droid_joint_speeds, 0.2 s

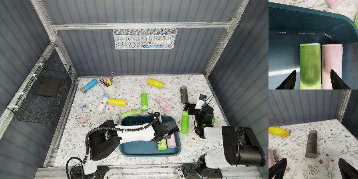R joints -5 84 18 50 0 4, 377 -336 129, 96 -9 -28, -11 -99 -7, 97. L joints -71 114 80 -34 -19 -68, 204 -104 72, 42 -23 -88, -2 -97 25, 61. Camera -123 50 893, 63 0 -78, -2 -100 -2

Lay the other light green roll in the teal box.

[0.00, 0.00, 0.00, 0.00, 0.00, 0.00, 0.00, 0.26, -0.35, 0.09, -0.27, 0.43, 0.82, 0.37]
